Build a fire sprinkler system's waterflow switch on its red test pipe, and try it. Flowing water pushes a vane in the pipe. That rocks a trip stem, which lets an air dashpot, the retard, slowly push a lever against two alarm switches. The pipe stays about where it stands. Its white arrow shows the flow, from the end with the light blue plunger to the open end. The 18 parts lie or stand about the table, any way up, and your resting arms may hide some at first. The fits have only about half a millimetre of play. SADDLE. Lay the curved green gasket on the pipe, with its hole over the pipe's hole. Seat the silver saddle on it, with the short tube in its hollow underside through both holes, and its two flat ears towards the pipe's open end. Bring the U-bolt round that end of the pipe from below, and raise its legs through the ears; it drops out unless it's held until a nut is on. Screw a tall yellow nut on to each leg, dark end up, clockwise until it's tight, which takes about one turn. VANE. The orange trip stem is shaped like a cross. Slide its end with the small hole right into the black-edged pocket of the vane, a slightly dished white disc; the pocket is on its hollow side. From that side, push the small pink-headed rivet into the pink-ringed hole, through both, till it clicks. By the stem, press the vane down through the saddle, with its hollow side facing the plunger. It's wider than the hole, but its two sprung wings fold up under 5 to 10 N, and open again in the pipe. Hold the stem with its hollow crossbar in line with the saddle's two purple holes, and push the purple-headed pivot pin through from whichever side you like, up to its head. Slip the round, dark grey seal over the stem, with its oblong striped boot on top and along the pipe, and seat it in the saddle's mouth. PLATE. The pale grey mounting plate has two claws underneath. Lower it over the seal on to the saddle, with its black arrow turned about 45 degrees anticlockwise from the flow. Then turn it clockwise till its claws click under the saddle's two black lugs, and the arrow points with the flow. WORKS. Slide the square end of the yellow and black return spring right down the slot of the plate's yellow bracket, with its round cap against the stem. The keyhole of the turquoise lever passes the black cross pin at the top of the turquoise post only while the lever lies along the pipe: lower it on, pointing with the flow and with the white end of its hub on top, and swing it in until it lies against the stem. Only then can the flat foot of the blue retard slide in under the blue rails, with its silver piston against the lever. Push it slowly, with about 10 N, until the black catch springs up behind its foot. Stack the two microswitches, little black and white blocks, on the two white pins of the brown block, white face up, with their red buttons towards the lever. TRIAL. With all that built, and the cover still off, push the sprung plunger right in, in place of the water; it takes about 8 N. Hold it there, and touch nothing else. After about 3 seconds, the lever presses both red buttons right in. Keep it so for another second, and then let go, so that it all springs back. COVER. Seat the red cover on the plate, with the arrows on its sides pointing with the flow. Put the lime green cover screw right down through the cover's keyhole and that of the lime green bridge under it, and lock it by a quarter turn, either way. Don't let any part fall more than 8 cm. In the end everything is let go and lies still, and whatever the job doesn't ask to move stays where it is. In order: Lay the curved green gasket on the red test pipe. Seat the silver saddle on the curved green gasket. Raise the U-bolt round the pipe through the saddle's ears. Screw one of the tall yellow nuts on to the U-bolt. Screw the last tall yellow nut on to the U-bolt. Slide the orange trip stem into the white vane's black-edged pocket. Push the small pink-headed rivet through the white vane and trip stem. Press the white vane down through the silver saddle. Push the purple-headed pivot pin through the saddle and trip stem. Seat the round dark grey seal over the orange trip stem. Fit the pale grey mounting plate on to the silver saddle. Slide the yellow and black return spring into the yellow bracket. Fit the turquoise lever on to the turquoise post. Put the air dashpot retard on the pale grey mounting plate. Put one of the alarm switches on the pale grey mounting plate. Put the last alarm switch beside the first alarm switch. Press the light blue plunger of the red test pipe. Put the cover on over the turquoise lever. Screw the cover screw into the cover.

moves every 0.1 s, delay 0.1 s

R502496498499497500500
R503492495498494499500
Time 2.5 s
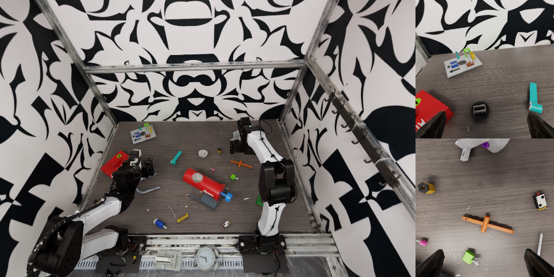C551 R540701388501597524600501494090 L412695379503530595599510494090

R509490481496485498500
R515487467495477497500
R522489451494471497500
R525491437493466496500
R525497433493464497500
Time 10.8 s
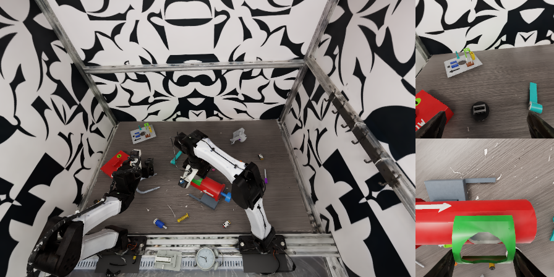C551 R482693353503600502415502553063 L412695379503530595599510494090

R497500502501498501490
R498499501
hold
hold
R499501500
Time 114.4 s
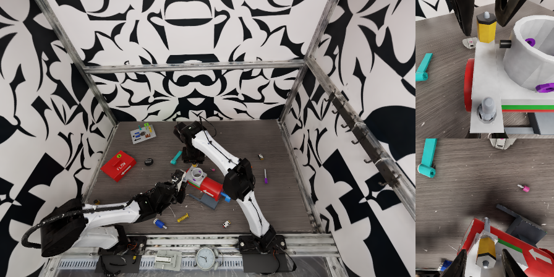C551 R478692366495600502600505506038 L468708351545551573585500448010

R500506501503421494500
R499506501503421494500
R499506501503421494500
R498506502503421495500
R498506502503426495500
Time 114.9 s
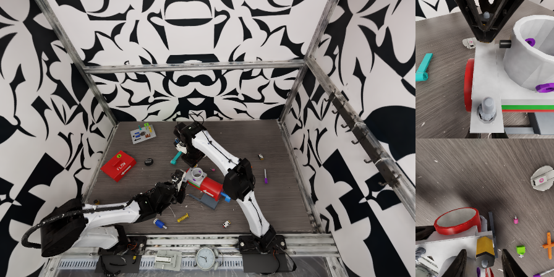C551 R479692367498600503555499583038 L468708351545551573585500448010

R498506502502430496500
R497506502501445497500
R497506502501458498500
R496506502500473499500
R496506501499484499500
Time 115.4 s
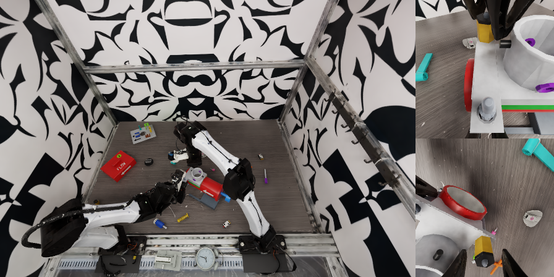C551 R478692367500600505489495599038 L468708351545551573585500448010

R496506501499491499500
R496506501499495500500
R497507501499497500500
R497507501
R497507501
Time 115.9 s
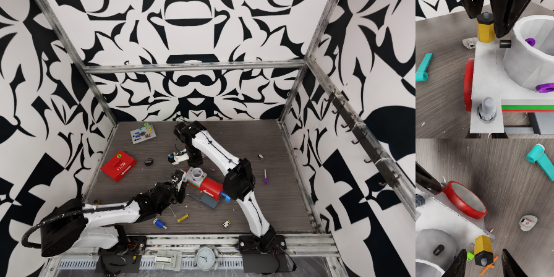C551 R478691368499600506479494598038 L468708351545551573585500448010

R497507501
R497506501
R498504500
hold
R499499499
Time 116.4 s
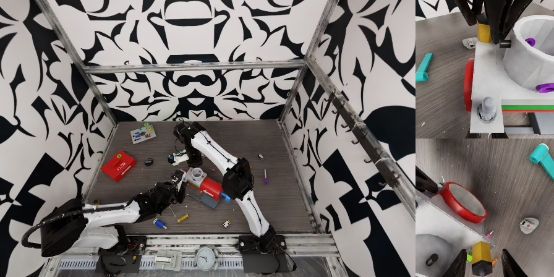C551 R478693368500600505478495598038 L468708351545551573585500448010

R499499498
R500499498
R500499498
hold
hold
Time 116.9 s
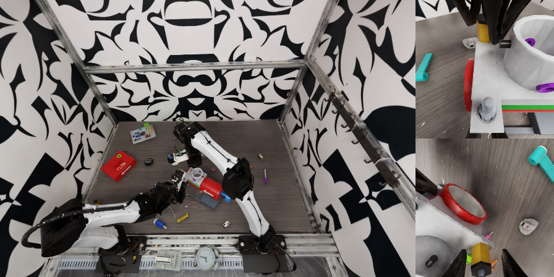C551 R477693368499600505478495598038 L468708351545551573585500448010

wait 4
R501498500
R501498500500500500495
R501498500500500500495
R501498500500500500494
R500498499500500500494
R500498500500500500494
R500498500500500500494
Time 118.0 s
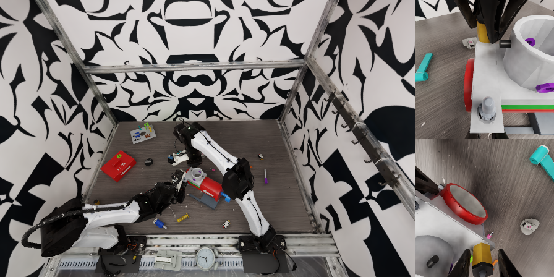C551 R477694368500600504478496598029 L468708351545551573585500448010

R500498501500500500494
R499498501500500500494
R499500501500500500494
R499502501500500500494
R499504501500500500494
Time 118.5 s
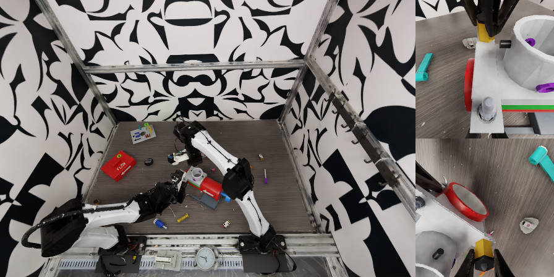C551 R478692368499600504478496598020 L468708351545551573585500448010

R499504501500500500495
R499504501500500500495
R499504501500505500507
R500504501499510500500
R500503501499525501500
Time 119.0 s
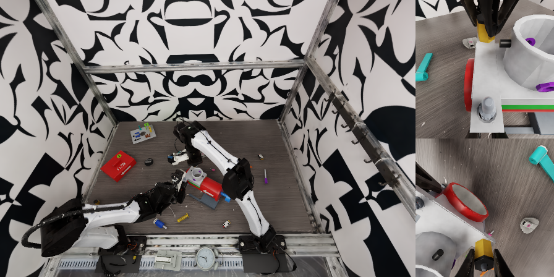C551 R478692368499600504480496598019 L468708351545551573585500448010

R500504501498539501500
R500504500497553502500
R500504501497562503500
R500504501497568503500
R500504501497571503500
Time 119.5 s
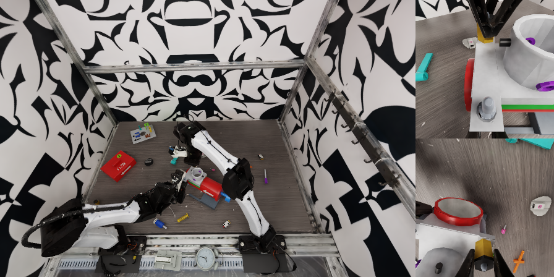C551 R478692367499600503529497596019 L468708351545551573585500448010

R500504500497569503500
R500504501497566503500
R500504501498554503500
R500504501498544502500
R500504501499530501500
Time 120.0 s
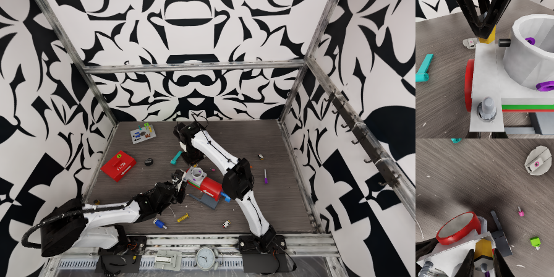C551 R478692367498600502584501555020 L468708351545551573585501447010

R500504501499520501500
R500504501499514500500
R500504501499511500500
R500504500499510500500
R500504500499509500500
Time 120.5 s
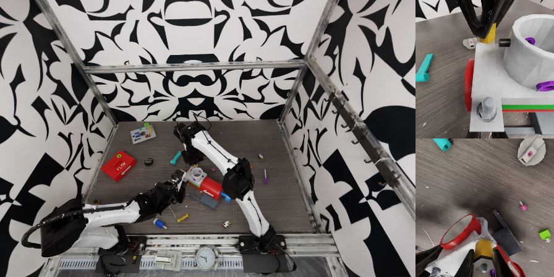C551 R478692366498600502591502542020 L468708351545551573585501447010

R500504500500507500500
R500503500500506500500
R500503500500503500500
R500503501
R500503501
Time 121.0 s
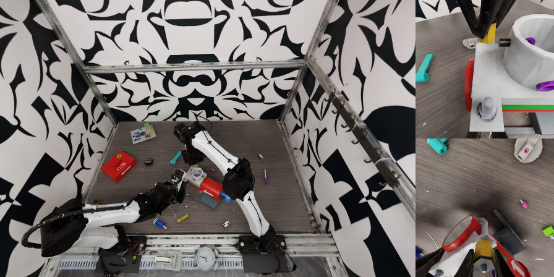C551 R478693366497600502593502536021 L468708351545551573585501447010

R500503500
R500503500
R500503500499500499518
R500503501499500499518
R500502500500498499512
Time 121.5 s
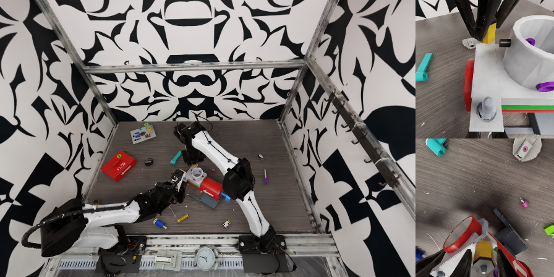C551 R478693366497600501595502533032 L468708351545551573585499448010

R501498501501496500500
R501494501501495500500
R501493501502496500500
R500493500502496501500
R501494500501497501500
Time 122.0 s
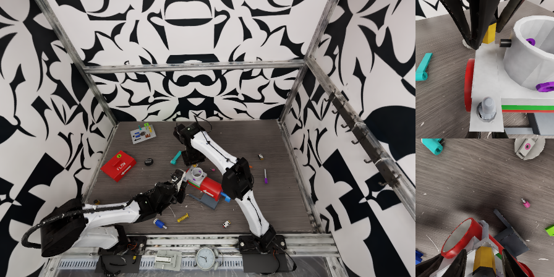C551 R478695366498600500594502533038 L468708351545551573585499448010

R501494500
R501494499
R500494499
R501494499
R501494500
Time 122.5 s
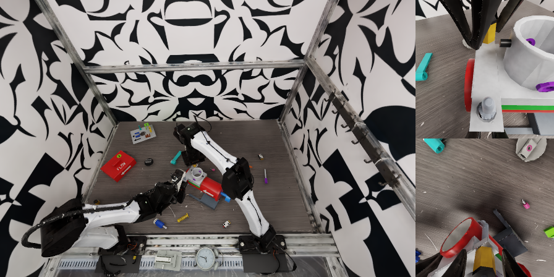C551 R478695366498600501593502536038 L468708351545551573585499448010

R501494500
R501495499
R500495499
R500497500
hold
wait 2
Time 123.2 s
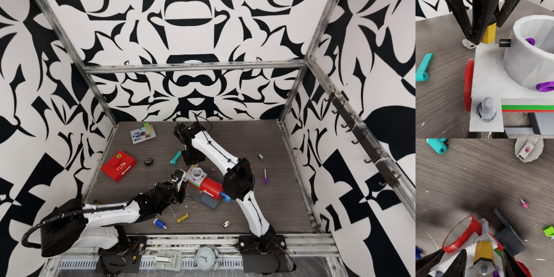C551 R478693366497600502593502536038 L468708351545551573585500448010

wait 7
R500502500500496499500
R500502500500492499500
R500503500501482498500
R501504501501474498500
R501504501501474498500
R501504501501477498500
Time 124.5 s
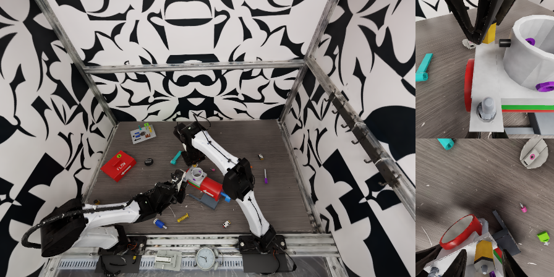C551 R478693367497600502587502549038 L468708351545551573585500448010

R500504501501484498500
R501504500500490499500
R501504501500494499462
R501504500500496499462
R500504499499497499483
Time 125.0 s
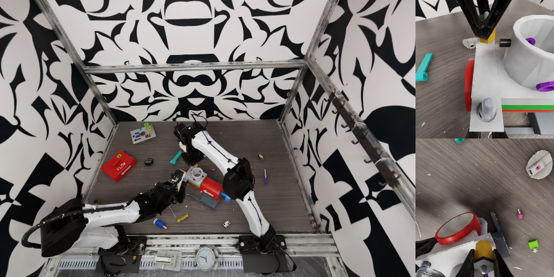C551 R478693367498600502579500562018 L468708351545551573585500448010

R500504500499498499483
R501504500499498499483
R500504500500498499521
R500504500500499499521
R500504500499500499518
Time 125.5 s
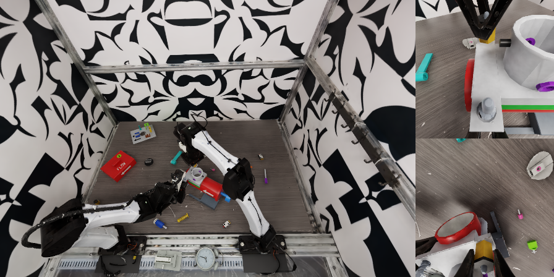C551 R478693367498600502577500564029 L468708351545551573585500448010

R501503500
R501503500
R500503500
R500503500
R500503500
R500503500
R500503500
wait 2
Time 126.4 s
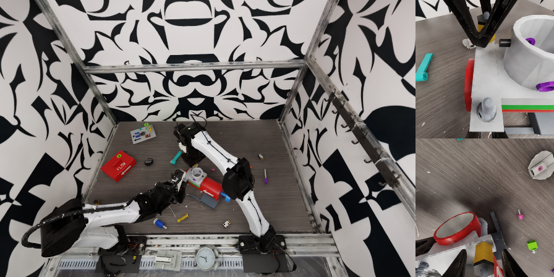C551 R478694367498600502577500564038 L468708351545551573585500448010

hold
hold
R500500500500500500462
R500500500500499500462
R500500500500499500482
